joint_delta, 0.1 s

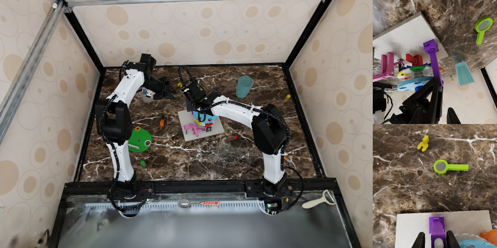R joints 46 115 87 -27 22 27, 404 12 122, 65 12 -75, 19 -98 1, 25. L joints -10 117 103 -63 42 -92, 407 110 170, 4 -68 -73, 96 -16 21, 27. Camera -150 43 923, 47 1 -88, -2 -100 -2

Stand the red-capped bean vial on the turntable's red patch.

R506469486492502503499 L505471460521491555499
